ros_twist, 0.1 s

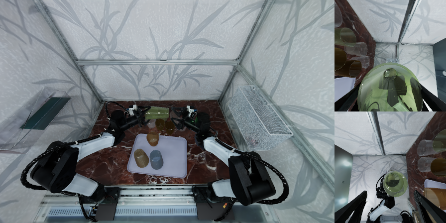R 371 -95 265, 58 82 -2, -3 -1 -100, 94. L 393 46 255, 59 -81 -5, 6 -2 100, 82. Camera -48 -59 799, 64 0 -77, 0 -100 0

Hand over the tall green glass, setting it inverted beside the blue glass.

right_twist: {linear: {x: 0.006, y: 0.001, z: -0.002}, angular: {x: 0.00, y: 0.00, z: 0.00}}
right_gripper: {position: 0.095}
left_twist: {linear: {x: 0.003, y: -0.003, z: 0.009}, angular: {x: 0.01, y: -0.05, z: 0.00}}
left_gripper: {position: 0.069}
